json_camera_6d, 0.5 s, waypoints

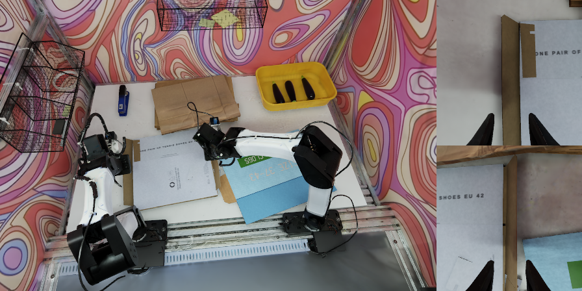R -13 20 950, -17 4 98, 98 -13 17, 35. L -354 71 912, -9 2 100, 98 -16 10, 35. Camera 918, 0 -50 -87
{"right": {"position": [-0.013, 0.020, 0.950], "rotation": [-0.131, -0.991, 0.022, 0.977, -0.125, 0.171], "gripper": 0.035}, "left": {"position": [-0.354, 0.071, 0.912], "rotation": [-0.157, -0.988, 0.005, 0.983, -0.156, 0.096], "gripper": 0.035}}

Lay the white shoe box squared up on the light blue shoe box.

{"right": {"position": [-0.020, 0.022, 0.967], "rotation": [-0.133, -0.991, 0.019, 0.976, -0.127, 0.176], "gripper": 0.036}, "left": {"position": [-0.363, 0.075, 0.934], "rotation": [-0.145, -0.988, -0.059, 0.982, -0.151, 0.112], "gripper": 0.036}}
